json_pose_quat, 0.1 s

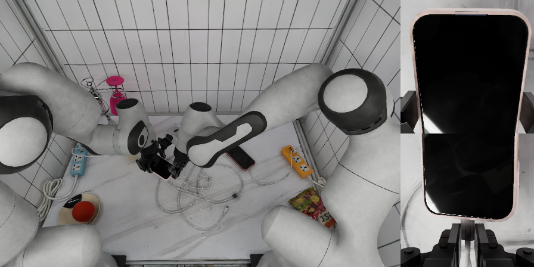R 338 50 88, -21 31 -93, 77 -54 -35, 11. L 390 135 83, -6 -13 -99, 82 -57 3, 72. Camera -111 -49 892, 63 0 -78, -1 -100 -1
{"right": {"position": [0.338, 0.050, 0.088], "rotation": [0.188, -0.876, -0.444, 0.024], "gripper": 0.011}, "left": {"position": [0.390, 0.135, 0.083], "rotation": [0.044, 0.885, 0.459, -0.058], "gripper": 0.072}}

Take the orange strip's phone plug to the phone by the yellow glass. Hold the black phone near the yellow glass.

{"right": {"position": [0.334, 0.043, 0.093], "rotation": [0.192, -0.875, -0.444, 0.020], "gripper": 0.000}, "left": {"position": [0.376, 0.120, 0.078], "rotation": [0.041, 0.885, 0.456, -0.077], "gripper": 0.032}}
